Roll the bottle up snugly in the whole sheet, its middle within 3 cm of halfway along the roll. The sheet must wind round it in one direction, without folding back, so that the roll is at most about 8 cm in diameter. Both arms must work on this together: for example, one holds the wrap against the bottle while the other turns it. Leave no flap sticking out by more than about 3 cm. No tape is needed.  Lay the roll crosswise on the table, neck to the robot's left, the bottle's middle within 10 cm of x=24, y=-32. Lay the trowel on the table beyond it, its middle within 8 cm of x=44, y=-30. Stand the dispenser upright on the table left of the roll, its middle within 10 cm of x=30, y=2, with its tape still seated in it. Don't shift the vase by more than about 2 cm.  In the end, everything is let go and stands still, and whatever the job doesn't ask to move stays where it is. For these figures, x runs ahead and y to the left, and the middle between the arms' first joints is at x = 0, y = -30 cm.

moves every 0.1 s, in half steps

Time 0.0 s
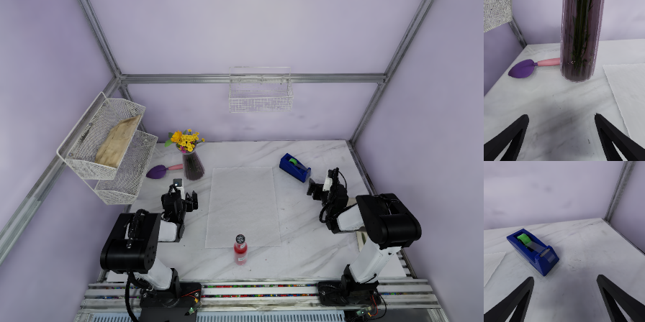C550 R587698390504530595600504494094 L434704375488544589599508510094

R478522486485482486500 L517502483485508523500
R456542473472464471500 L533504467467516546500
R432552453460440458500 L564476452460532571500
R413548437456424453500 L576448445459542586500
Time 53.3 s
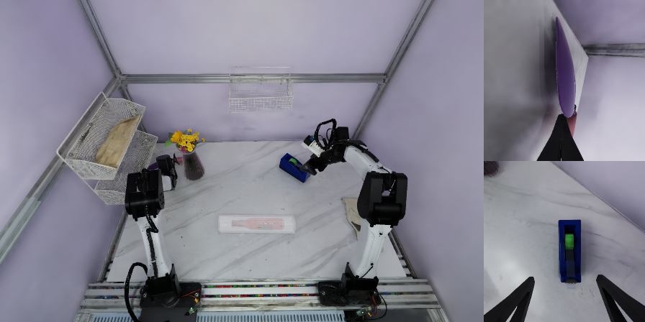C550 R572689407451578539564502576093 L403715423466550580482414547000

R500498520506502501500 L499466468
R500498510 L500460483
R499500506 L500464490
L501470494
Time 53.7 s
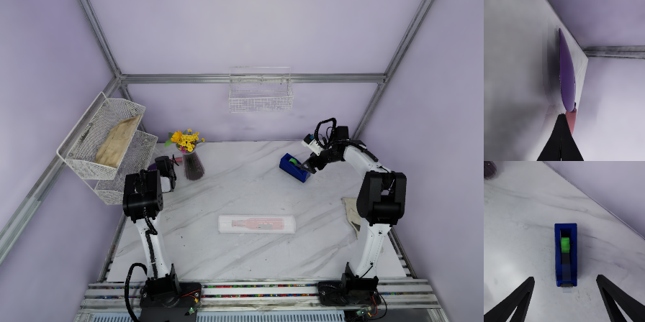C550 R573689409451577541565501576093 L403714420466551579482414547000

L501474494
L501474494
L499474496
L500482497
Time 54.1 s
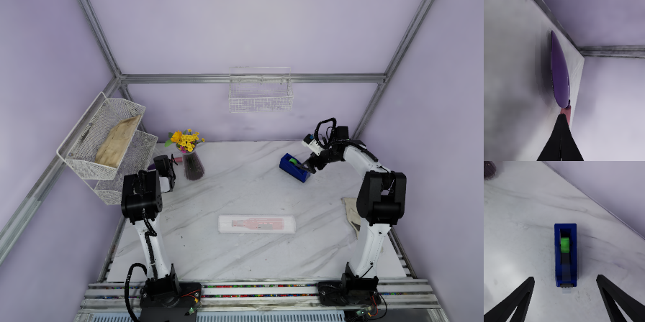C550 R573689409451577541565501576093 L403710420466549580483413546000

L500496497
L502506496
L503508498
L502506499
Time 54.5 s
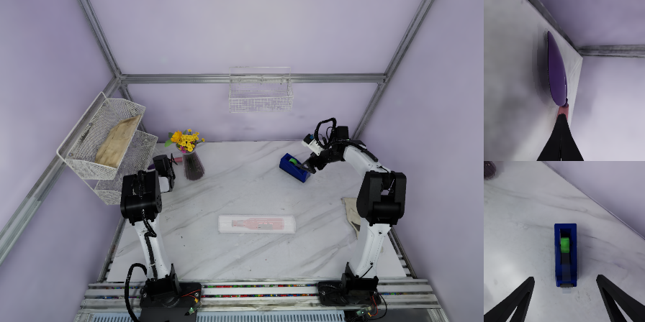C550 R573689409451577541565501576093 L403710420467549581484413546000

L500506500
L500504500
L500504500
L500504500
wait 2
R491520519504502499500 L508492494503506500514
R482538540509504499500 L518482487507512500509
R469564552507504500500 L525478484507514500528
R454582553 L526460491511512502520
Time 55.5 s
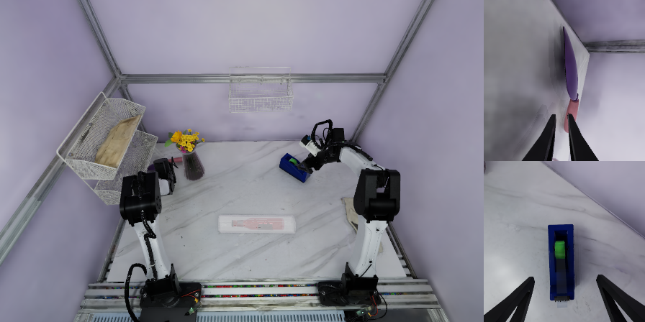C550 R571696414452577542566500575093 L406712416471552580484414549024

R451576545503502500500 L524450505514510502528
R458560540503502500500 L523452511512508503516
R471534531504500499492 L514464509510506503509
R477516526506500501492 L511474509508504501500
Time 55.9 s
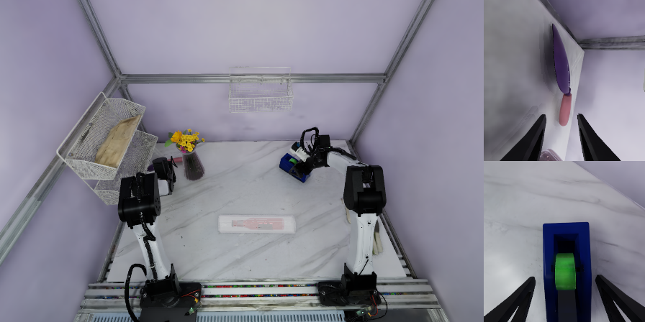C550 R564709416453579538566503575088 L406709416472550582486413547046

R485500521507500500477 L510478507507504503500
R490492517508500501481 L510478507507504503500
R493488515507500500490 L510480507507504503500
R495488514506500501500 L510478507508502501500
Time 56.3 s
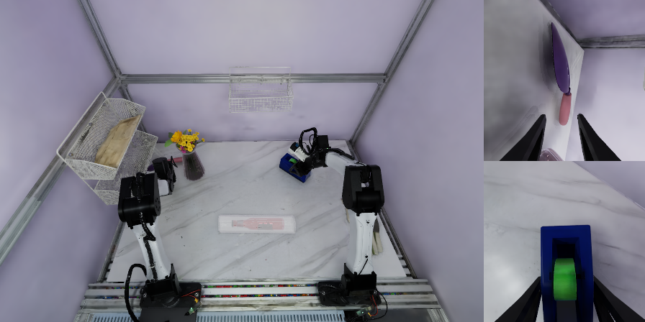C550 R563710417453579539566502575067 L407708416473549583486413547046

R494490512 L509480506508502501500
R493490510 L506482505506502501500
R495494506506498501460 L502488503
R496496505503498500460 L500496503
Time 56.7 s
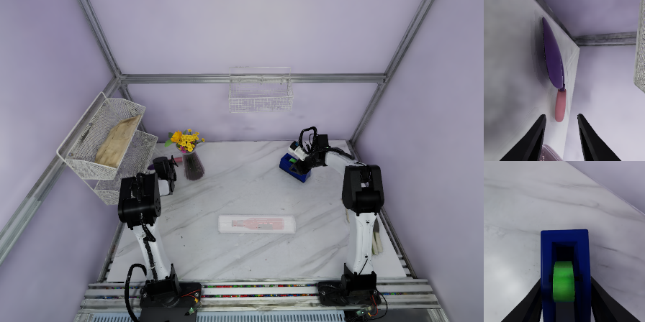C550 R563709418453578540566502575059 L408706417473547584487412545046

R498498504503498500460
R498496504503498500460
R498498504503500500460
R498498504
R498496504
R499486498500500500490
R499474491496500501490
R502450489
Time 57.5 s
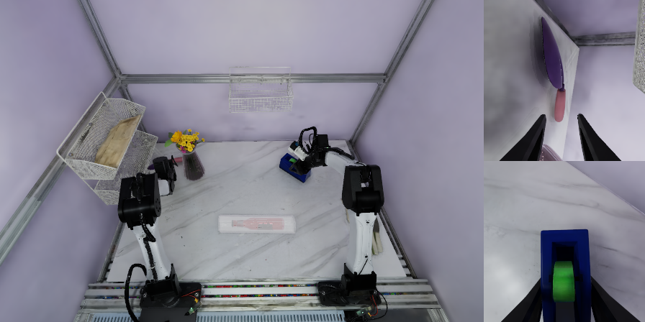C550 R563709418453579540566502575059 L408706417473547584487412545046

R502424486494498499490
R505404479494498502490
R506386481
R506374498511498505490
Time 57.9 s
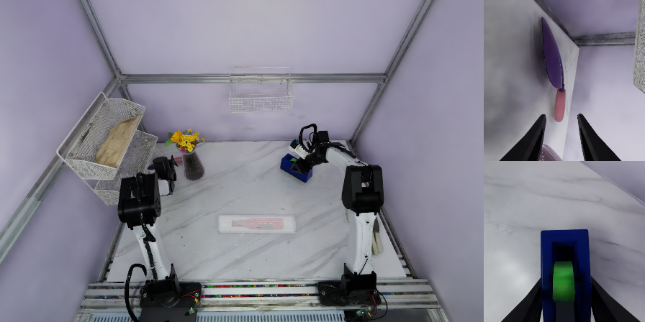C550 R564705415454583533566507574059 L408706417473547584487412545046

R507362513521498505490
R503370518524498505490
R501380514525498504490
R501394509524498505490
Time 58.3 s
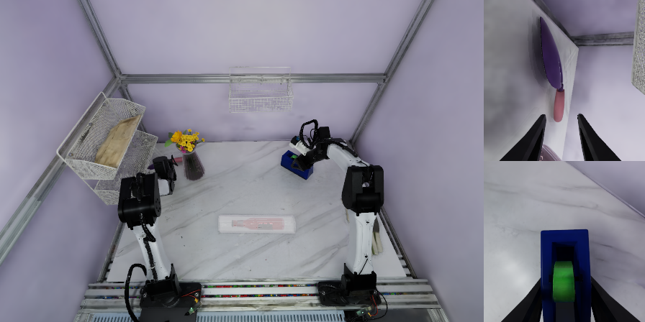C550 R564701416454582534566506575059 L408706417473546585487411544046

R502402506521498505490 L499504498
R501400504521498505490 L499504498
R501400504521498505490 L499504498
R500402507521498505490 L499504498
R500412507519498506490 L499504498
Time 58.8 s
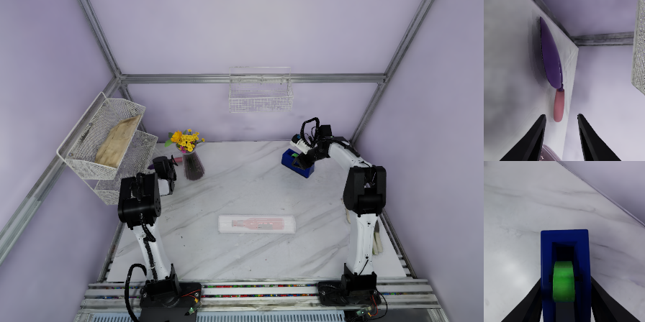C550 R564696416454581536566504575059 L408705417473546585487411544046

R499432508516498505490 L499504498
R497458507511498505490 L499504498
R495486504504498505490 L499504498
R494504502
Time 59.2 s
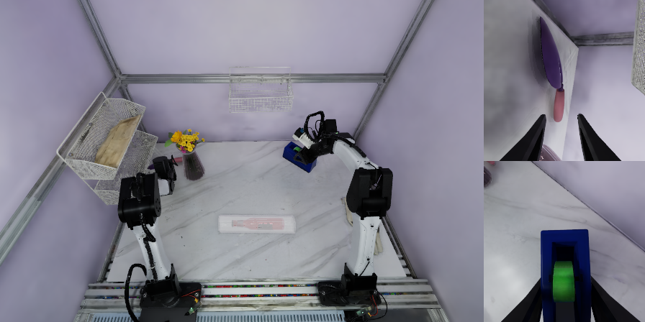C550 R564687417453578541566500575059 L408706417473546585487411544046

R496510501
R497512502
R498512501
R498510501
R498510501
R498512501
R498510501
R500510503
R498510501
R498510501 L498510511
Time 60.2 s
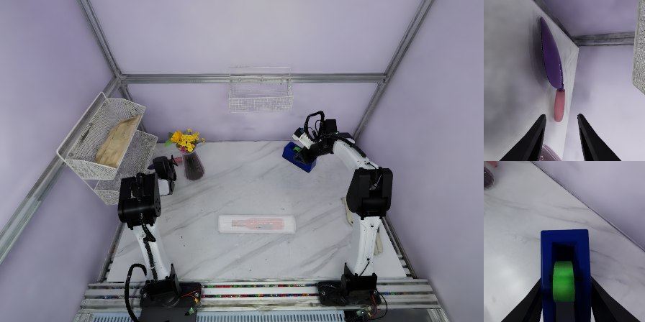C550 R564687417452578541566501575059 L408706417473546584487411545046

R500510503 L496518522
R501510502 L494526536499498498500
R501510502 L492530540
R498508501 L492528543496498498500
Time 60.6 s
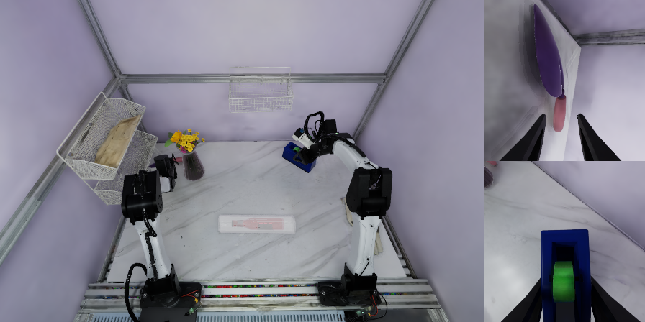C550 R564688417452578541566501575059 L407709423473547584487412545046

R500504500 L490524541
L491520539
L489518533
L492514526
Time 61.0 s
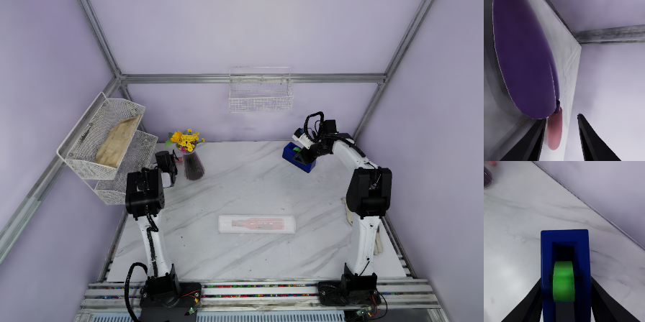C550 R564688417452578541566501575059 L405711430473547584487412545046

L491512521
L495510511500498497489
L498508504503498498489
L500512497503500498484
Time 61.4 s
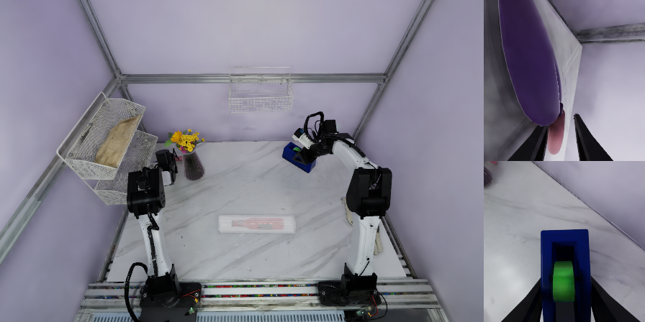C550 R564688417452578541566501575059 L405712432473548584487412546034

L500514497503500498490
L503516493503500498485
L503522490500498497490
L503518490500498497478
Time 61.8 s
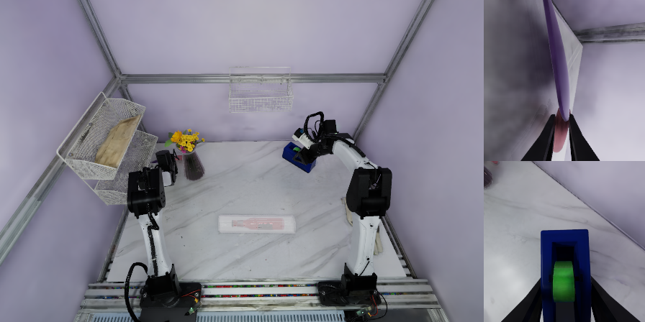C550 R564688417452578541566501575059 L405713432474547584487412545019

L501518492499498498481
L501518492499498498482
L501518492499498498482
L501518492500498497482
L501514487
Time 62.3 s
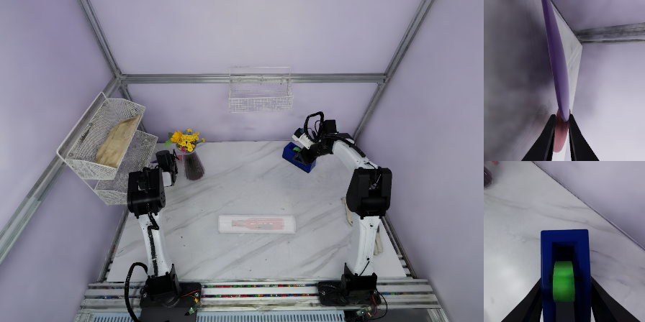C550 R564688417452578541566501575059 L405713432473546585487411544019

L500508483
L501498477
L502490469
L501488464495500496490
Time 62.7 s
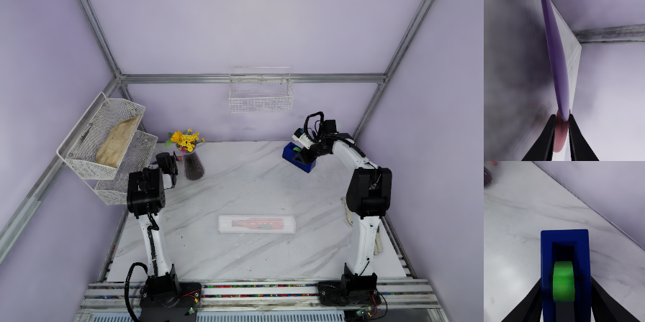C550 R564688417452578541566501575059 L405713430473544585488410543019

L500486463492500496490
L497486475495498496490
L495486484
L495486489
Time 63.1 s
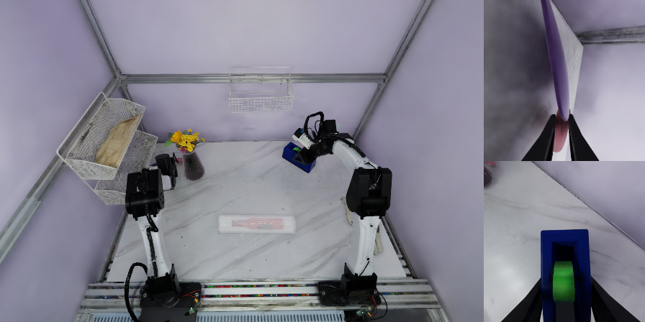C550 R564688417452578541566501575059 L406713427473546585488411544019

L496486488
L496486488
L496488491
L495488496
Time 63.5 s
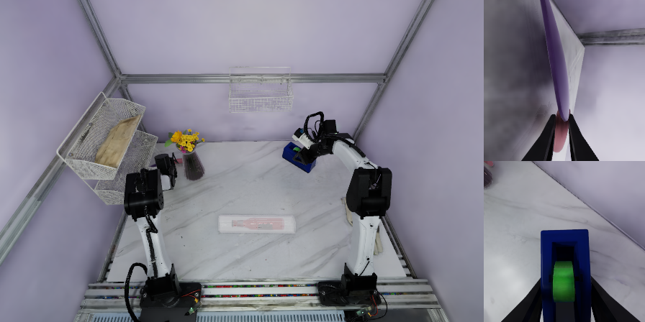C550 R564688417452578541566501575059 L405712426474548584486412546019

L498490501
L498490501
L500490503
L500490503
L498492504
L501492504
L498492504
L498492504
L501492504
L501492504
L500492503
L492486489504486499490
